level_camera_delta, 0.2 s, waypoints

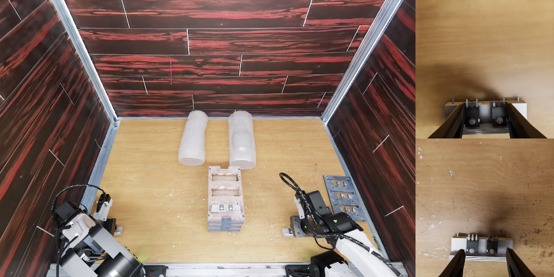R 329 834 264, -1 95 32, 100 -1 7, 45. L -382 866 269, 1 95 32, 100 0 -4, 44. Camera 890, 0 78 63, 100 1 0

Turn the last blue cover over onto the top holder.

R553476542506492500477 L502500498500500499456
